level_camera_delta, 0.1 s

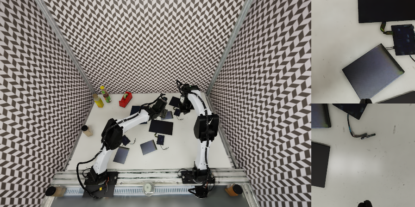R 205 736 509, 1 100 0, 100 -1 10, 0. L 44 758 546, 31 72 62, 88 2 -47, 0. Camera 880, -1 77 64, 100 2 0

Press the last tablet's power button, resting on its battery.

R500500499499501500541 L501500500500501499541
